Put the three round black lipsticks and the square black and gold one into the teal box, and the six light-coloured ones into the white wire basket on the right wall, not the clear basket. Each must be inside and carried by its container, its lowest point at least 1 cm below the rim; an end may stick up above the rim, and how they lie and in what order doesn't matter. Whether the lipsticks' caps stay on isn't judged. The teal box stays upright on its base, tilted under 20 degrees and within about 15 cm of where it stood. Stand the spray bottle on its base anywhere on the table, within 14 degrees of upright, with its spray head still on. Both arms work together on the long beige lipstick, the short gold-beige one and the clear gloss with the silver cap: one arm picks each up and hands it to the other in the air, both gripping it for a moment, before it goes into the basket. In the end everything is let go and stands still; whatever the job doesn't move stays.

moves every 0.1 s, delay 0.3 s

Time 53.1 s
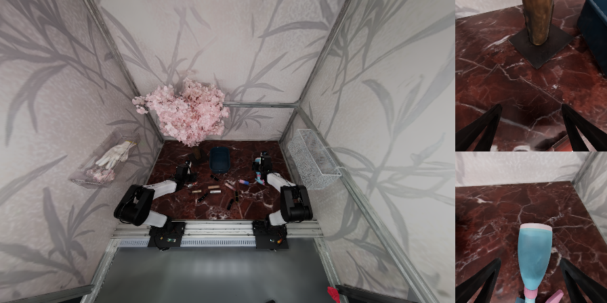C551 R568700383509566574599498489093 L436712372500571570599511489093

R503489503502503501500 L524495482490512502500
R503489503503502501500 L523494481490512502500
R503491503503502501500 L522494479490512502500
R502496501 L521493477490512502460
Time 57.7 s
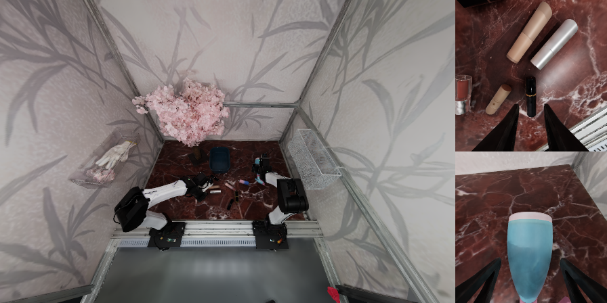C551 R571710385514568572598499482093 L465717330514598514571500430038

R501512504 L495520498499498502500
R501511503 L495517498499498502500
R501512502 L495514498499498502500
R501513502 L495512497499498503500
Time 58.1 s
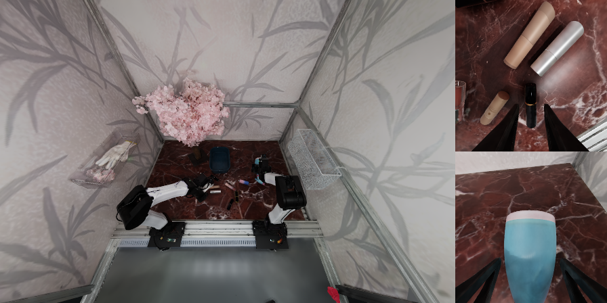C551 R570713387514567573598499482093 L466720331516597516572500430038

R501511502 L494512496498498503500
R501508502 L493512496498498503500
R501504502 L493510496498498503500
R501504501 L496506498
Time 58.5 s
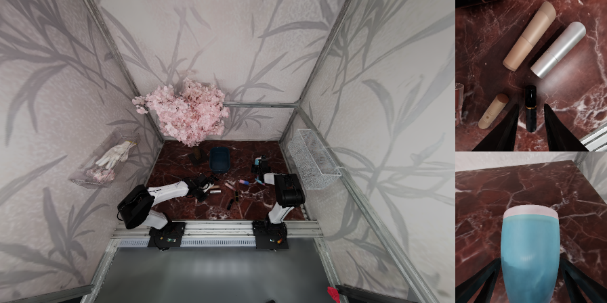C551 R570716387514567573598499482093 L467721331516597516572500430038

R500505500 L499502500
R500505500
R500505500
R501503500
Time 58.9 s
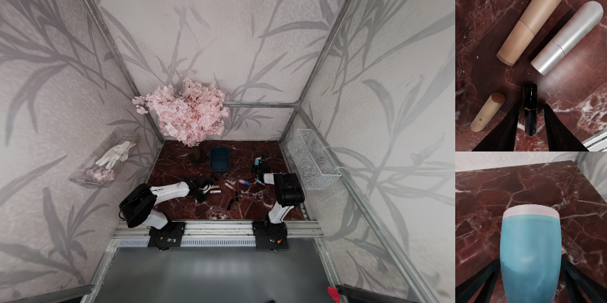C551 R570716387514566574598500482093 L465723330514598514573499431038

hold
hold
hold
R500499500500500500460 L499500500500500500473
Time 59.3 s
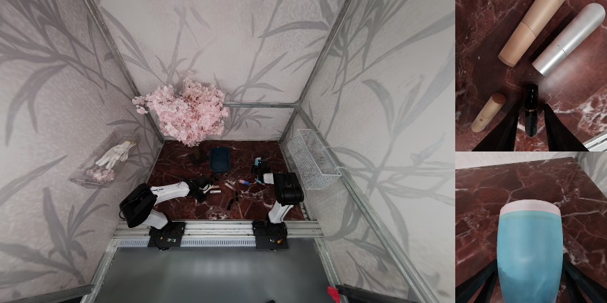C551 R571717387514567573598500481093 L465723330514598515573500431038

R500499500500500500460 L499500500500500500473
R500499500500500500476 L499500500500500500485
R500499500500500500479 L500500499500500500493
R500499500500500500479 L500500499500500500493
